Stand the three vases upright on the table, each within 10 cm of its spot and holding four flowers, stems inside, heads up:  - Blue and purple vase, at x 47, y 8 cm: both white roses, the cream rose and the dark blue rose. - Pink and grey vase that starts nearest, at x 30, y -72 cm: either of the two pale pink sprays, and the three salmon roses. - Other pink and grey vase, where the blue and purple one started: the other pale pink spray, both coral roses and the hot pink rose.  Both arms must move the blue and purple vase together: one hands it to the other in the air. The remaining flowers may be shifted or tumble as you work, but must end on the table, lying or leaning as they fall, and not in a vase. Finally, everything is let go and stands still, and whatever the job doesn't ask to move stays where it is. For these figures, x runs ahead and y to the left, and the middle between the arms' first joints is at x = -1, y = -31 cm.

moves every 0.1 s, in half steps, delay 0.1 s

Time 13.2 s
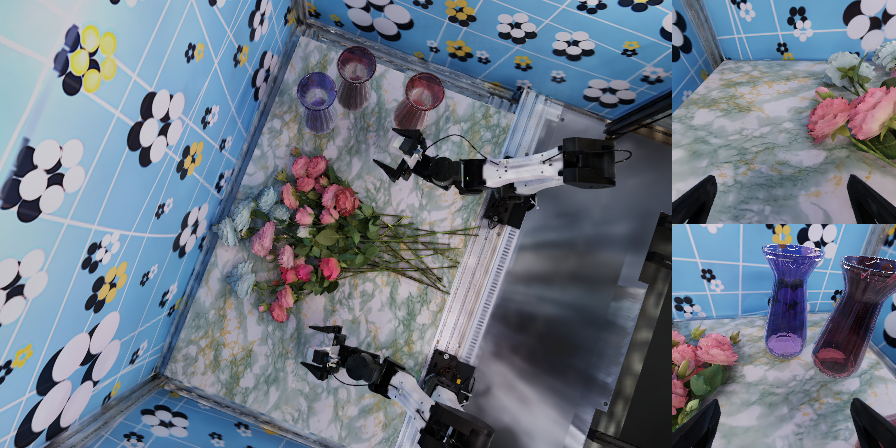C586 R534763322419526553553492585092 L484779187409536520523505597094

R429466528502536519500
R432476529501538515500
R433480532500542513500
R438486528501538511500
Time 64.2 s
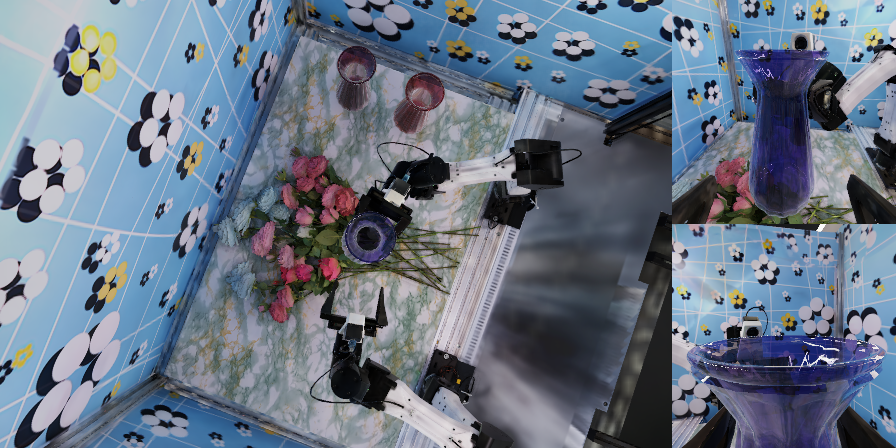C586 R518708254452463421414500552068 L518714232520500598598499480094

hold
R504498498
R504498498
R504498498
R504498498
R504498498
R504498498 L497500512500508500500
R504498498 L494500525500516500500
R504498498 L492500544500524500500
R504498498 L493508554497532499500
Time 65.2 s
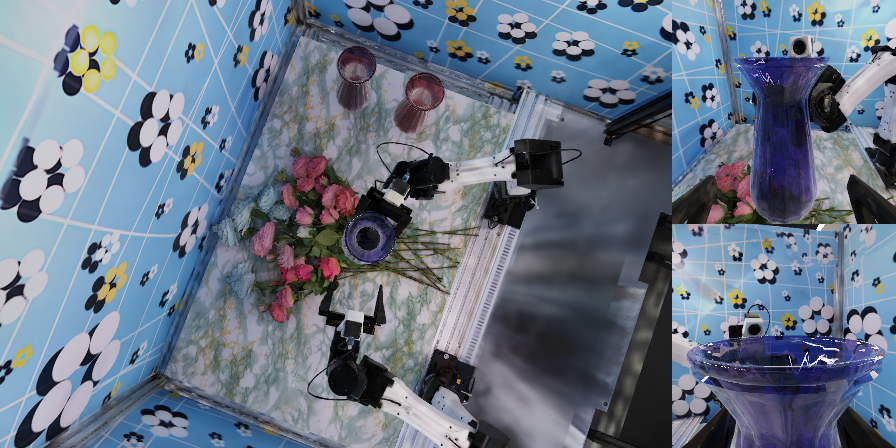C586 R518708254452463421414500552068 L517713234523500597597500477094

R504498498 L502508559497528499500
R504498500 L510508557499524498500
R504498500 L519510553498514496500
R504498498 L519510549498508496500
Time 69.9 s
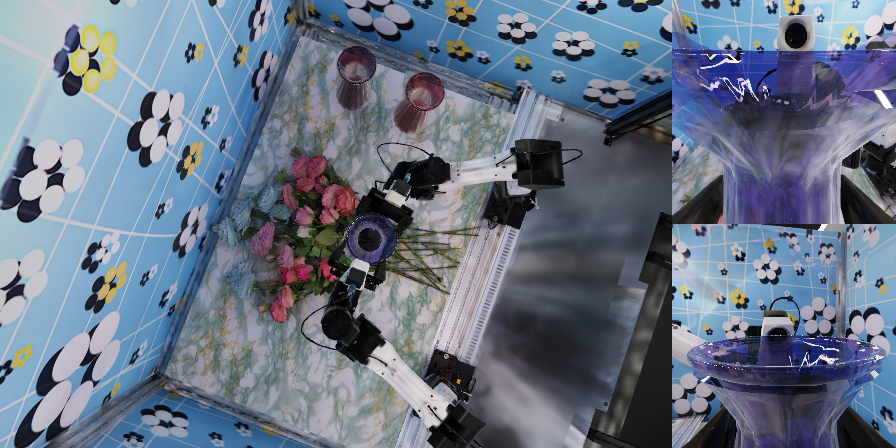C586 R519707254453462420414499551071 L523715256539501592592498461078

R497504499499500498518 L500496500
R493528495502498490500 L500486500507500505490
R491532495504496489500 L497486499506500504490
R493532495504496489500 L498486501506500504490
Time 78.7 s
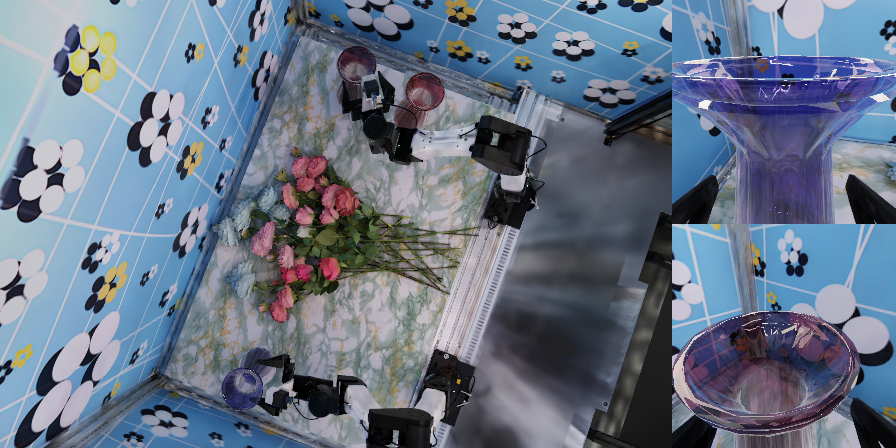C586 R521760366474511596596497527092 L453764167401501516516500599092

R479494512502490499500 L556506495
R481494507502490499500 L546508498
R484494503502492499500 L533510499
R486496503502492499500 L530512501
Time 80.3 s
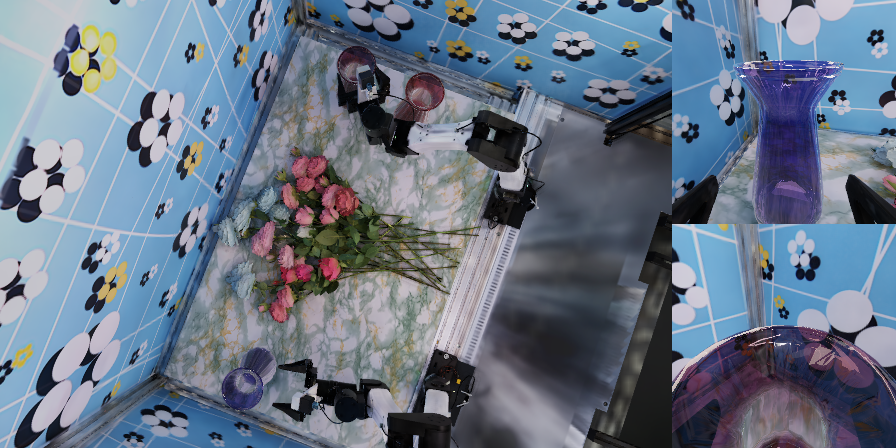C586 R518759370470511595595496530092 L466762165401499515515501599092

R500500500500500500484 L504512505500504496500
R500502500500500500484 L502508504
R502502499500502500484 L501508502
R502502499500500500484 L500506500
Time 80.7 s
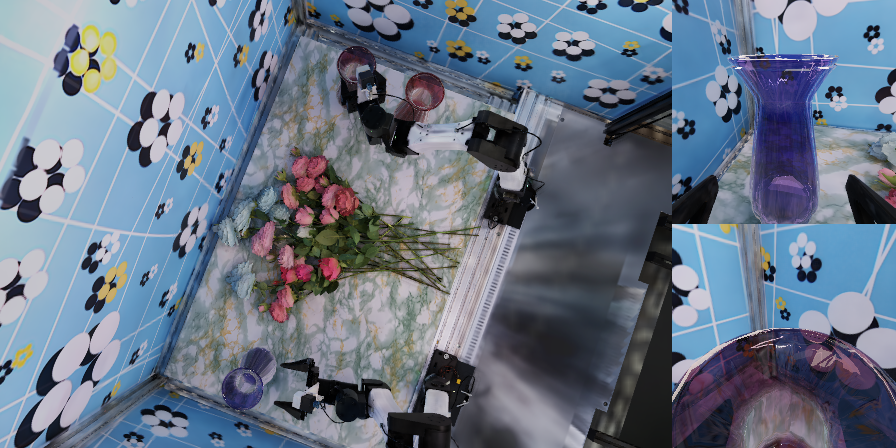C586 R517759370469510595595497531074 L467763165401500517517500599092

R500502500500500500492 L500506500
R500502500500500500492 L499506498
R500502500500500500492
hold
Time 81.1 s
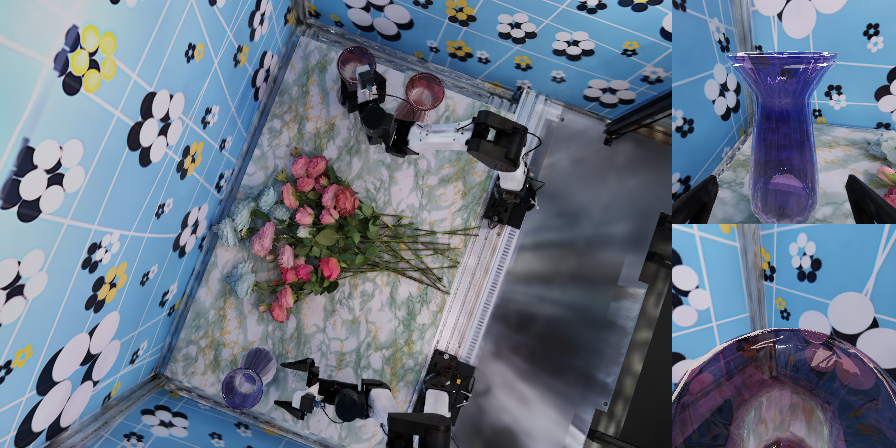C586 R517759370469510595595497531074 L467764165401501517517500599092

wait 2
R502490499 L512494507498508496500
R502480499 L524488513497516495500
R498464496500498500490 L543478524495530489500
R495448494500496500490 L554474534493540486500
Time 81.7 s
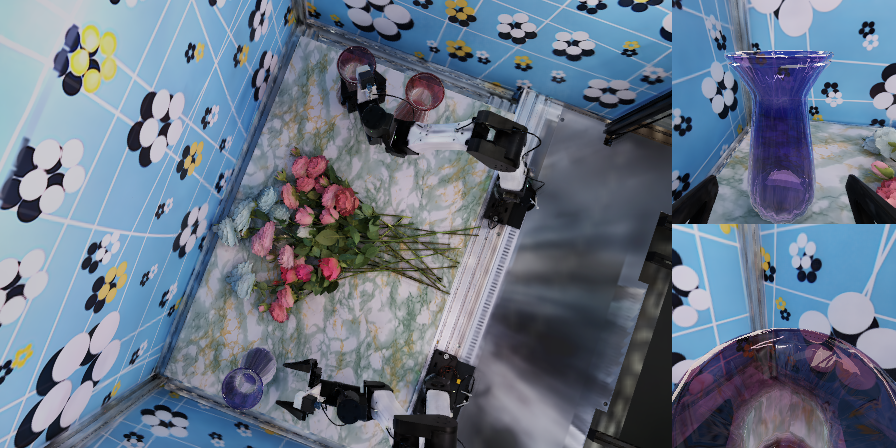C586 R517759370469510595595497531074 L470762166402503521521500598092

R481444485500484500490 L561482544490548480500
R470442475501474502490 L567494550489552477500
R457442461500460504490 L570510553488554470500
R446444453501452506490 L573516554486556467500
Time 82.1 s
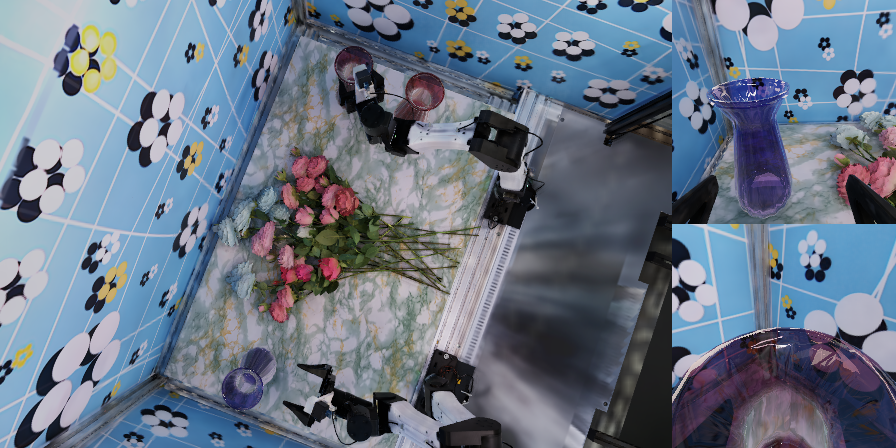C586 R516759370467512594594494534074 L477753169407504536537503593092

R437446444502446508490 L573512554487556469500
R435446440503444510490 L572500552488556470500
R435446434502440513490 L572494552488556475500
R433446430502438513490 L575494553486558476500
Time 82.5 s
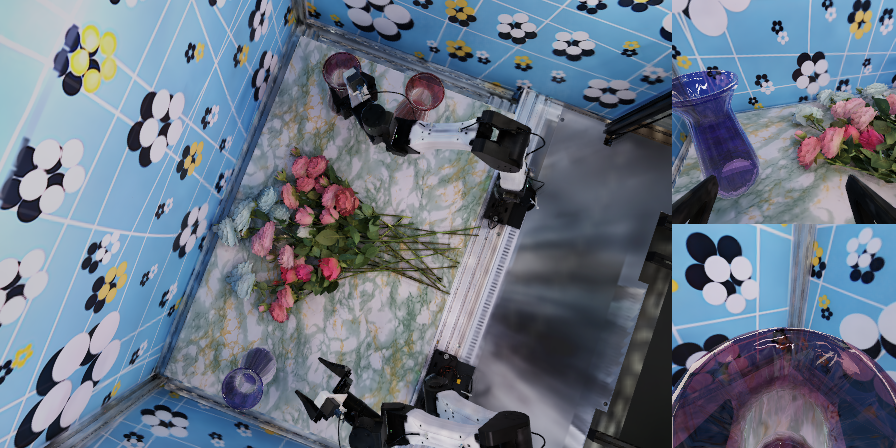C586 R506758365446515583583493555074 L489751175422518559561503580092

R435448429502438513490 L580500555486558480500
R435448429502440513490 L582502554487558482500
R443456437502446513490 L585502552486558485500
R449462445502452513490 L585496552485558487500
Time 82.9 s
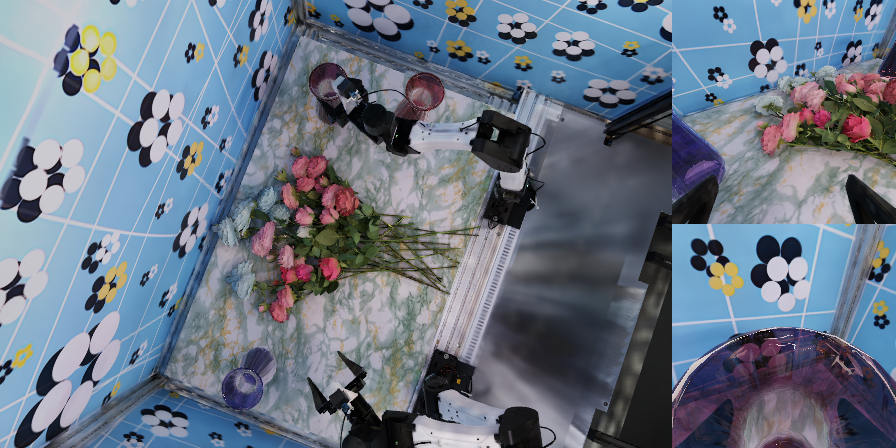C586 R497759358427516566566494575073 L499749182441529575579502561092

R462476458502464513490 L588492553487558491500
R471488467502474513490 L591494554488560490500
R479496479502484513490 L592498553488560488500
R486502485502490508490 L588496548489556487500
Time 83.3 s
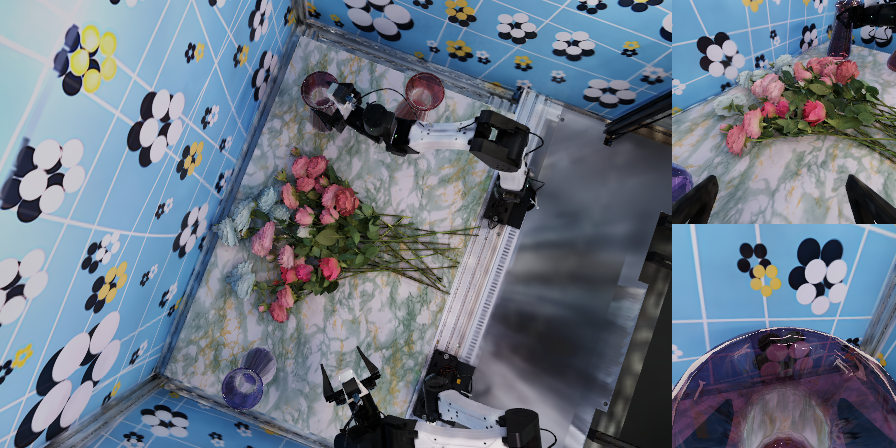C586 R492759353417514554554496584073 L509747188462538585592504539092

R492502488501492506490 L571496537493544490500
R495504489499494503490 L564494531496538491500
R497506490 L558494528498534492500
R497508490 L552488528499532494500
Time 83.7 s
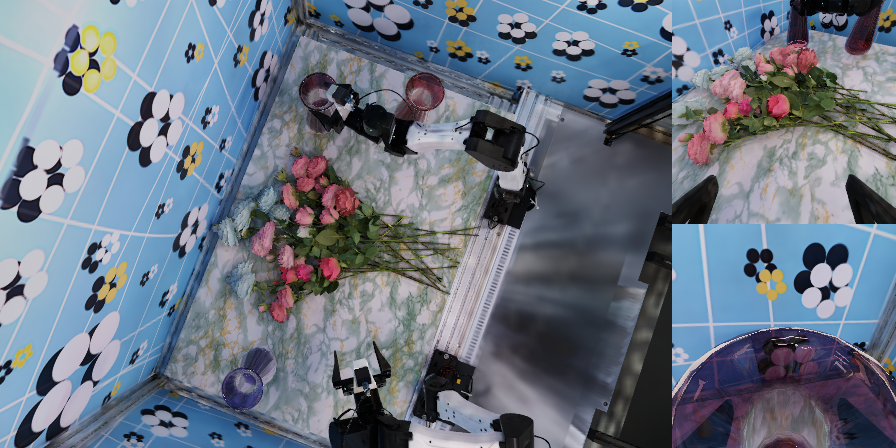C586 R491759352416511553553497585073 L518747192481544588598502520092

R499508489 L545486525499528494500
R499508489 L535486521500522496500
R500508491 L530488516502518495500
R500508491 L528490516501516493500
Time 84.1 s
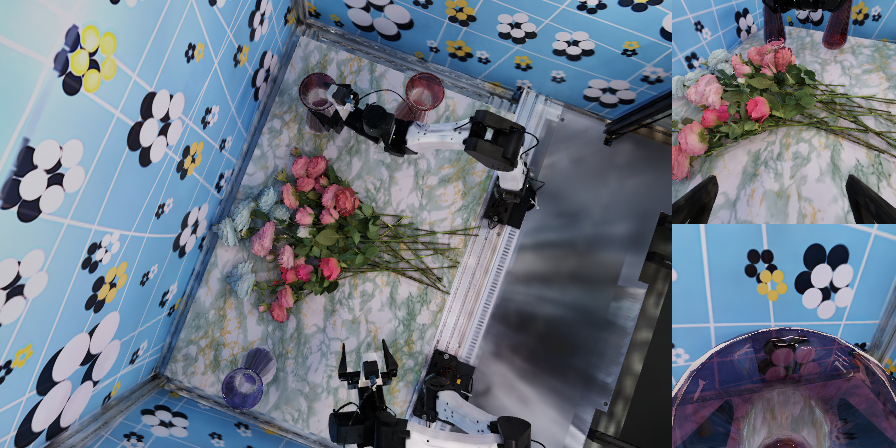C586 R491759352416511553553497585073 L523747195491547588600503509092

R500508491 L526490516501516493500
R500508491 L526488516499518494500
R498508492 L523490515499516494500
R500508496 L519492511500512496500
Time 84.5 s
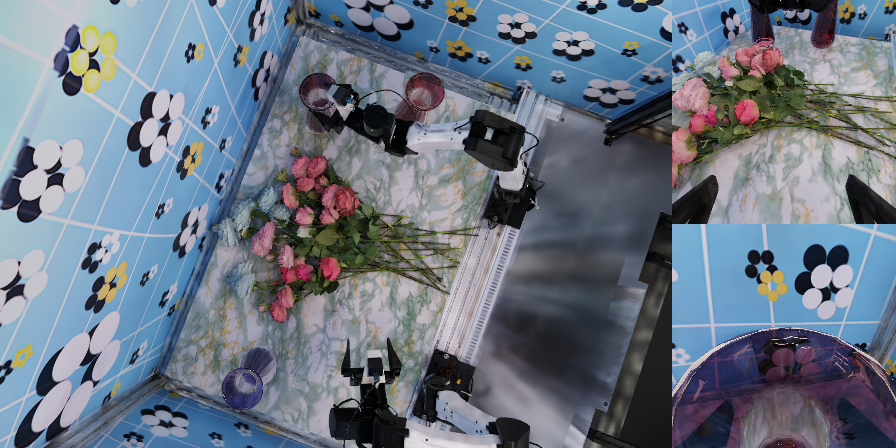C586 R491759352415510552552497585073 L526746197497547588600502502092

R500508496 L515494508500508496500
R501508497 L510494506500506496500
R501508497 L510494506500506496500
R501508497 L507494505500506496500
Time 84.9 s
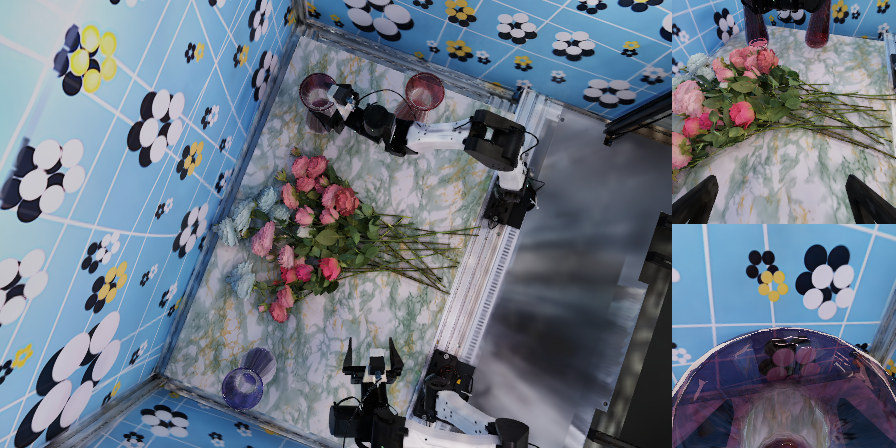C586 R491759352415510552552497586073 L527746197500548588600501500092

R501508497 L507494505500504496500
R501508497 L506494504
R499508498 L505498502
R499508498
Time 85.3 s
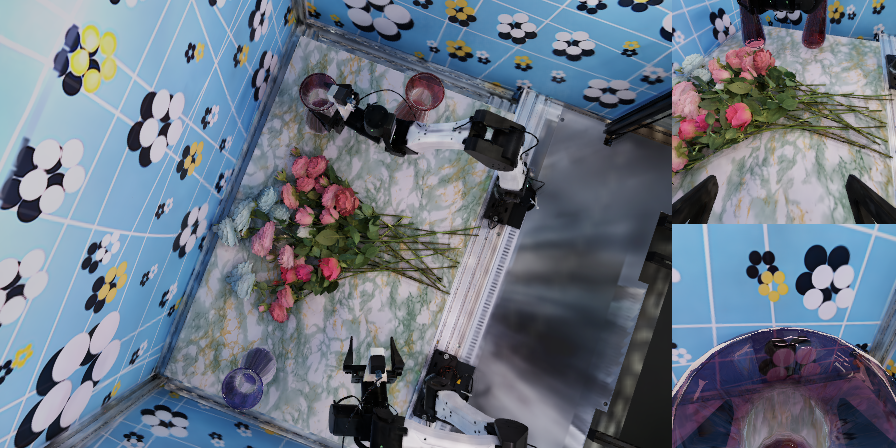C586 R491759352415510552552497586073 L527745198502548588600500498092

R499508498
R499506498
R499506498
R499506498
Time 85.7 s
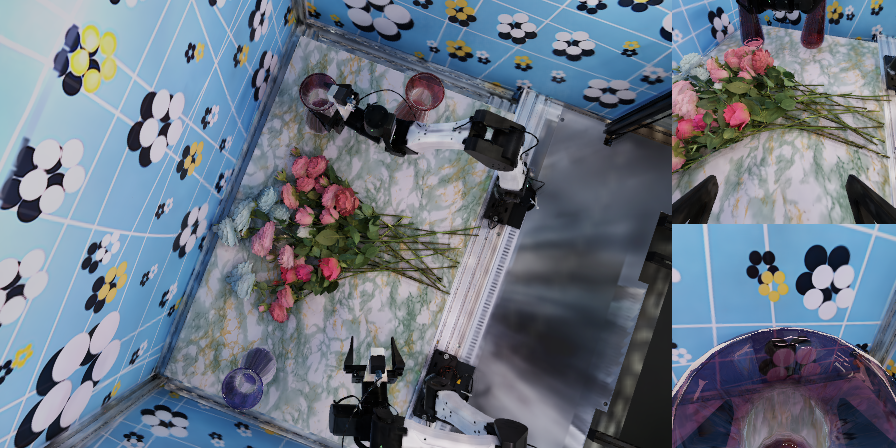C586 R491759352415510552552497586073 L528745198502548588600499498092

R499506498499500498520
R499506498499500498520
R500502500500500500515
R501484506503504505500
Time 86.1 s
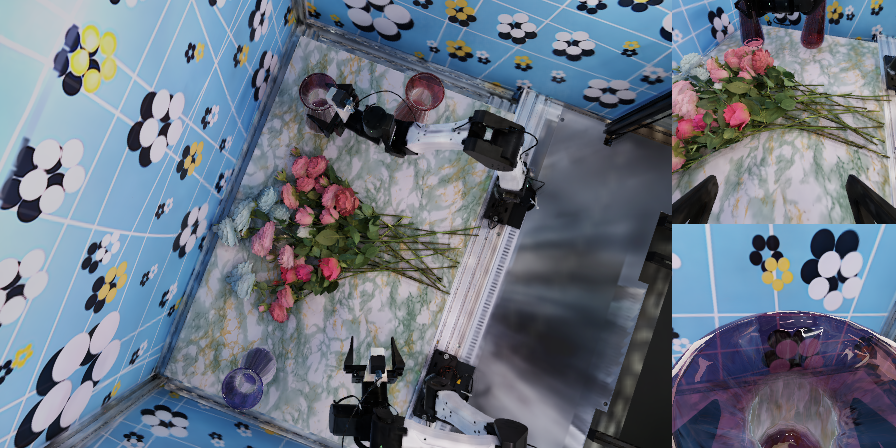C586 R491763351414514550550497587092 L528745198502548588600499498092

R503472510504504509500
R503470510504504509500
R512470503504504509500
R522472496504504509500
R544476481503502507500
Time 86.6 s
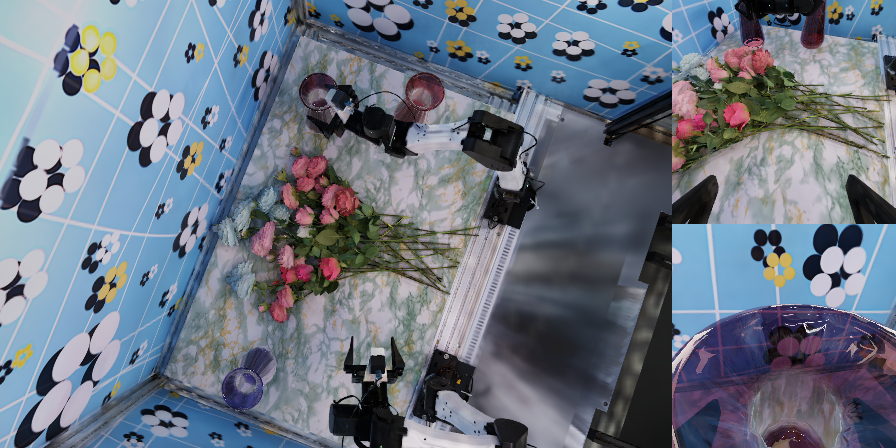C586 R491763350414514549550497587092 L528745198502548588600499498092

R559466471503502507500
R568446458505502511500
R570432453504500513500
R551436464504500513500
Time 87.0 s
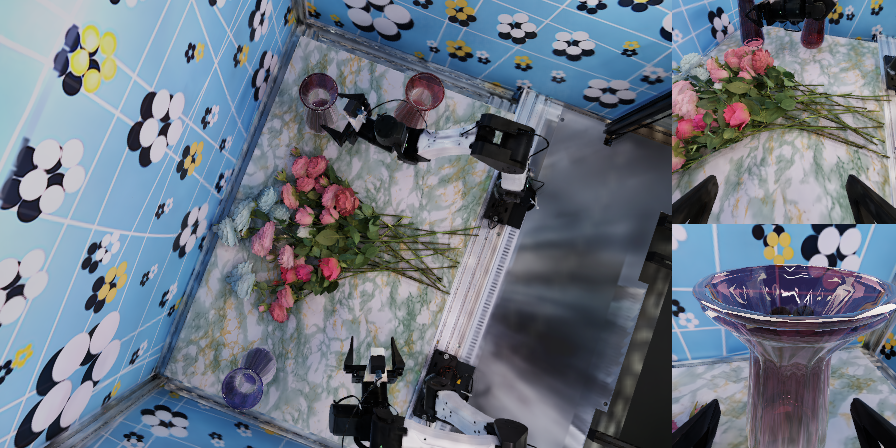C586 R501767345415518549549496587092 L528745198502548588600499498092

R544442458502496504500
R539446448498492496500
R533460453497492493500
R528462442495486485500
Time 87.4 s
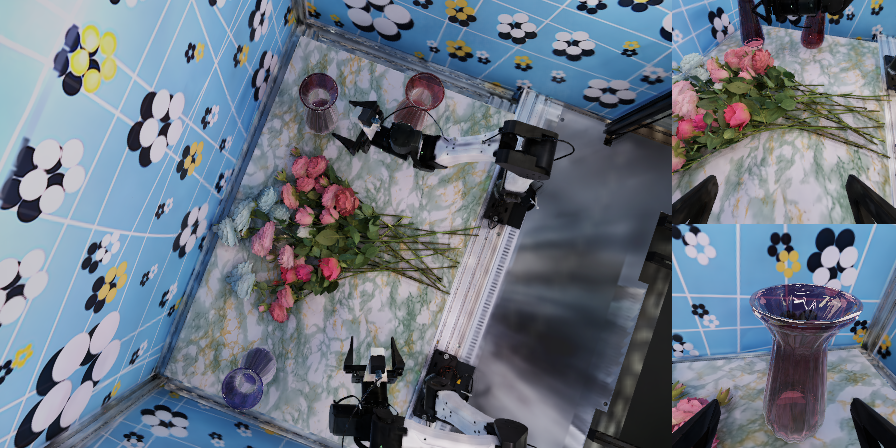C586 R507760337413517546546497589092 L528745198502548588600499498092

R525476437490482474500
R523488442491482473500
R522480431489478472500
R520474426488476470500
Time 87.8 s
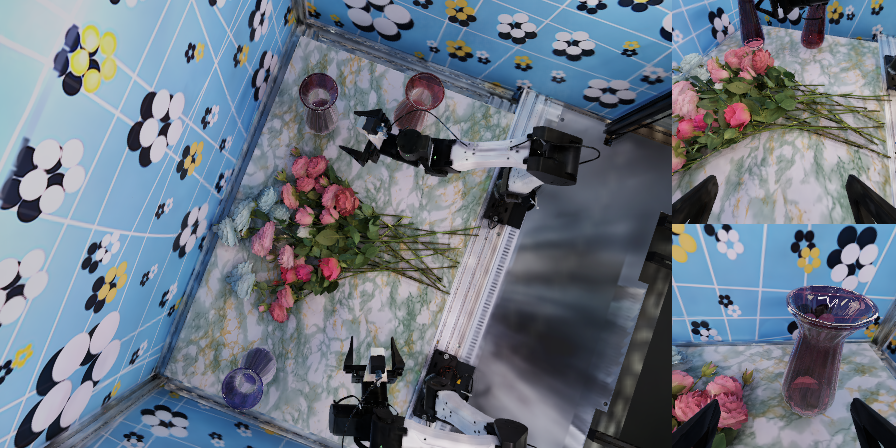C586 R511757329412525539540496592092 L528745198502548588600500498092

R516474437490480474500
R520468430490478474500
R526472425489478468500
R525478437490482471500
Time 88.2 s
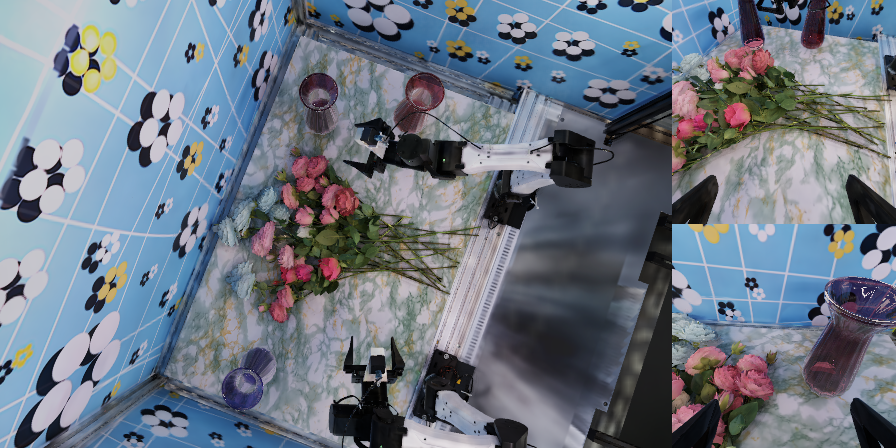C586 R513754318413540527528496596092 L528745198502548588600500498092

R528480429490482469493
R530488425491484464493
R528492438492488470495
R528494433494490465488
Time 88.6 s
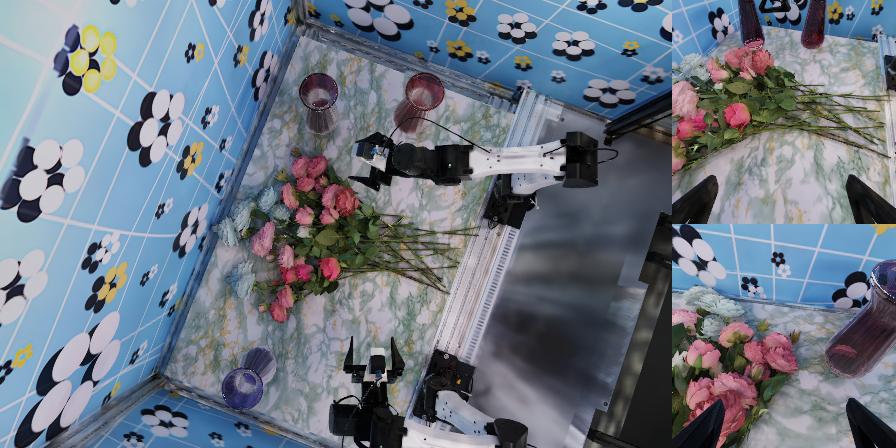C586 R515753308417552518519497598086 L528745198502548588600500498092

R532508433495494458492
R527508447496496464494
R528516440496496460487
R536526440498498454492
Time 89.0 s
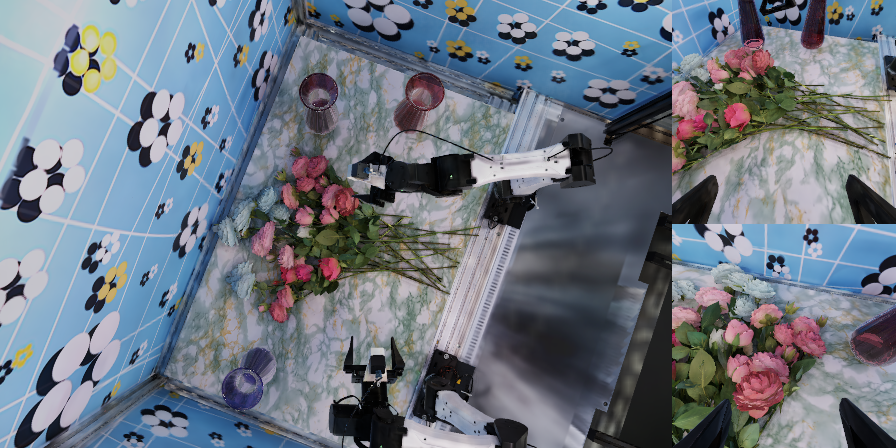C586 R517751294425566509510498599073 L528745198502548588600500498092

R527518456500500462494
R533514444500498460487
R538516441501498455492
R532510456502500463493
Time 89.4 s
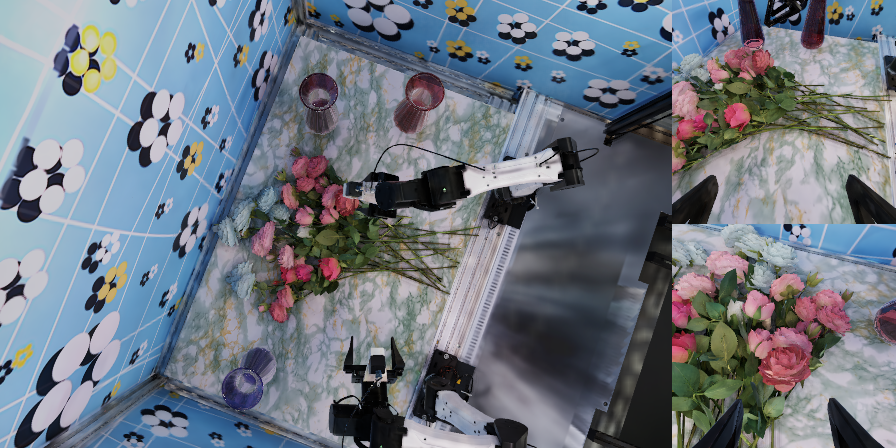C586 R519753283438578505506499600057 L528745198502548588600500498092

R536514447500498460487
R544518445501498453492
R534510455501500462494
R539514443500496458486
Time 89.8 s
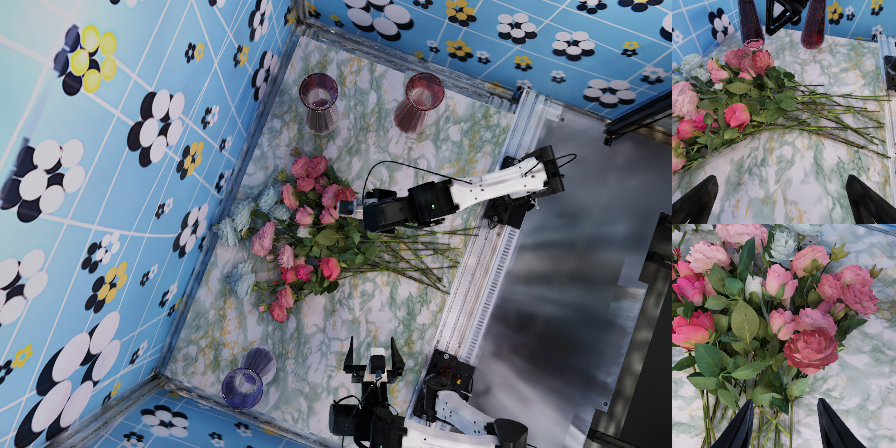C586 R520754273452588503503498600045 L528745198502548588600500498092

R551518440499496452492
R542510453500498460493
R543522455500496460489
R548530466500498460492
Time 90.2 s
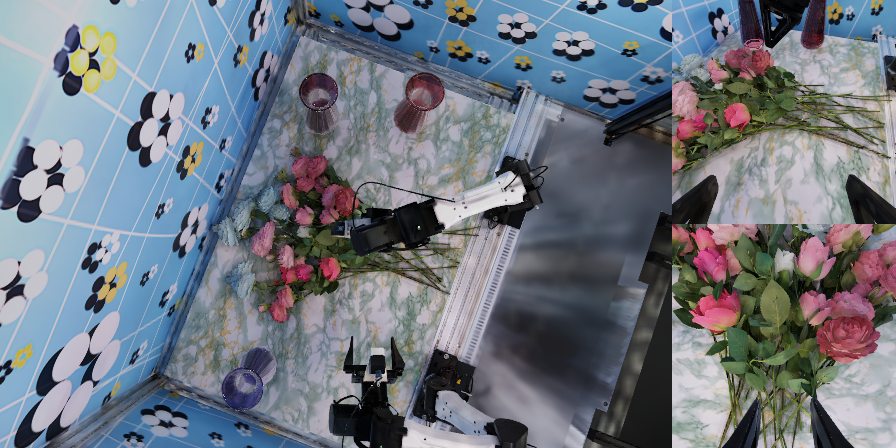C586 R521756262466594500500500600031 L528745198502548588600500498092

R537522475500498469495
R531530485501498475500
R527530496502500481500
R518528500503500488500
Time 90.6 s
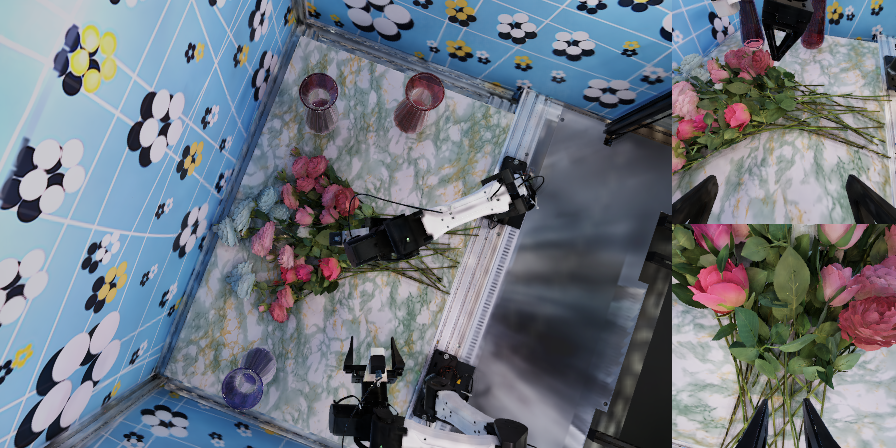C586 R524761258478597499499500600023 L528745198502548588600500498092

R516530501502500490500
R514528502502500490500
R512524501501498493500
R507516501
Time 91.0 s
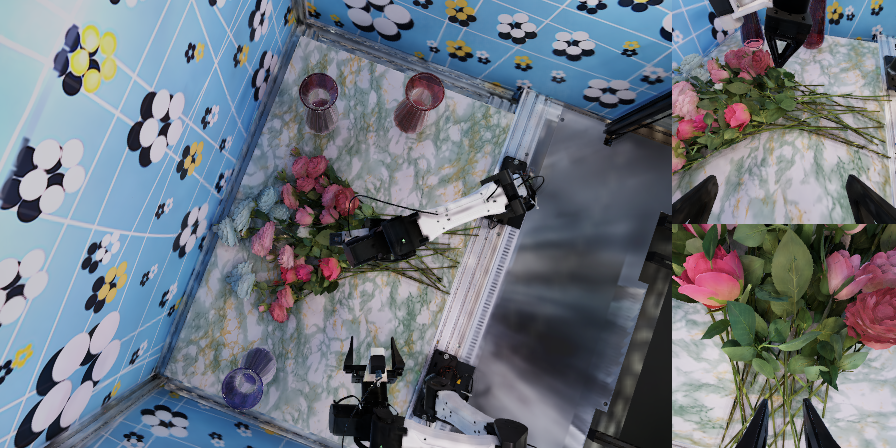C586 R525764258481598500499500600023 L528745198502548588600500498092

R507522501502498495500
R508520503
R508518503
R509514505502498495500
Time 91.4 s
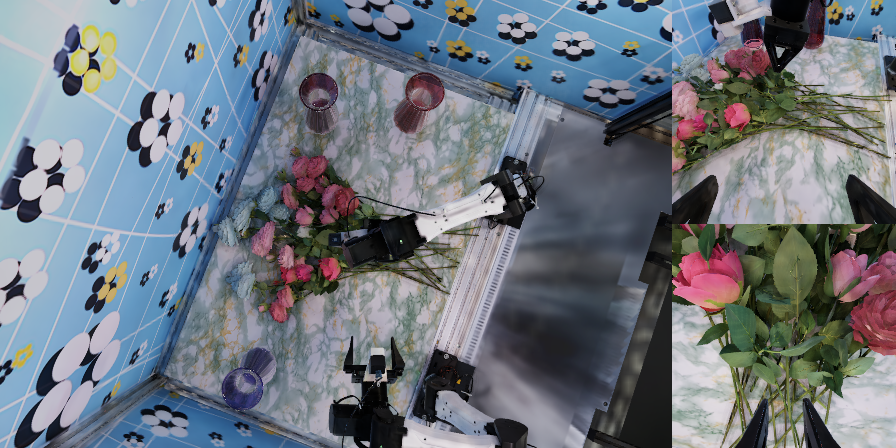C586 R524767257481598499499500600023 L528745198502548588600500498092

R509506505
R511502504
R512504506502498495500
R513504505502498495500
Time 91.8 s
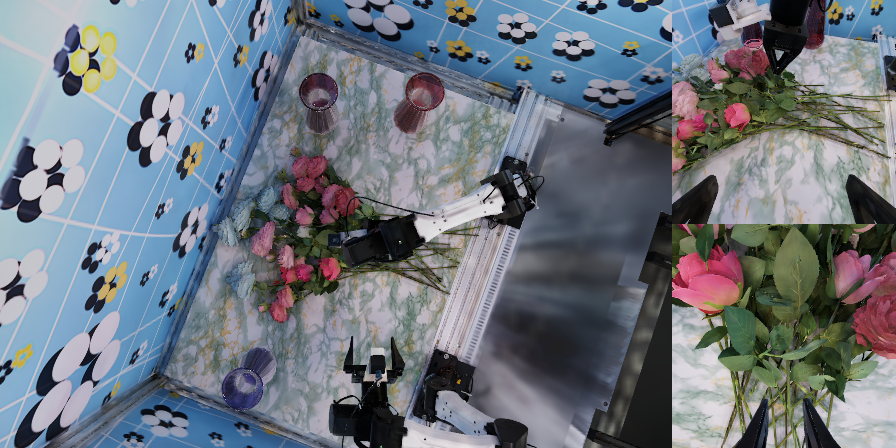C586 R524768257480598499499501600023 L528745198502548588600500498092

R512504506502500495500
R511500504
R509498505
R506498504
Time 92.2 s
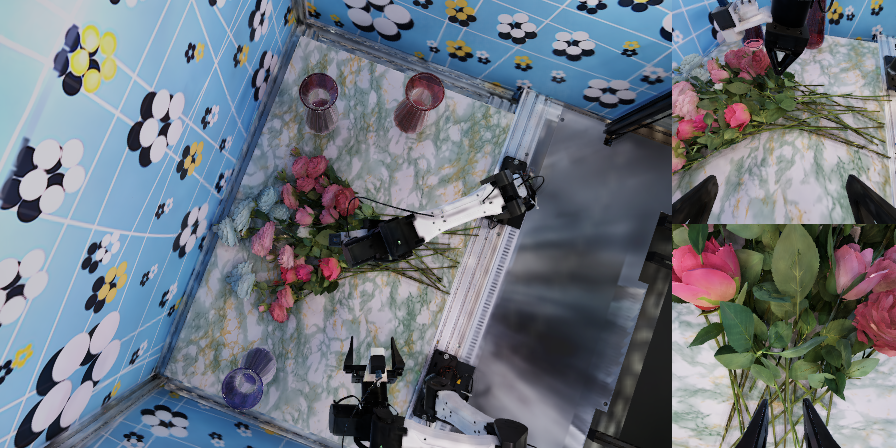C586 R525769257482598500499500600023 L528745198502548588600500498092

R504498503
R503496501
hold
hold
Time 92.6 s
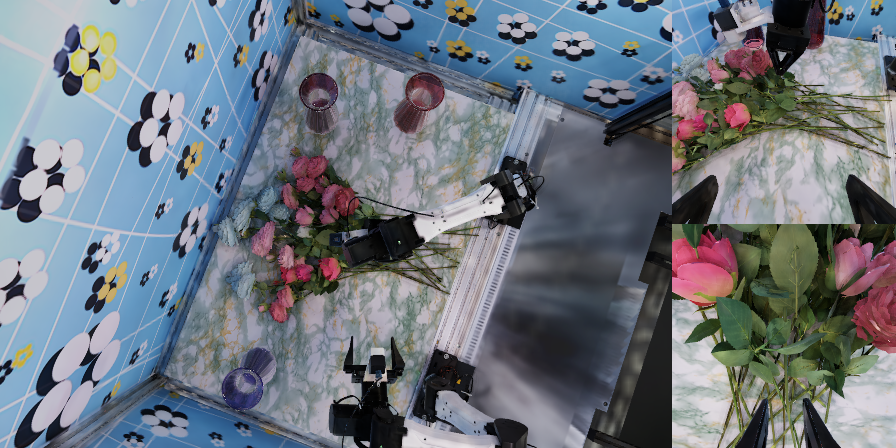C586 R526769258483599500499500600023 L528745198502548588600500498092

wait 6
R496510500500500500494
R493522499501500502494
R489542501
R484558499500498504500
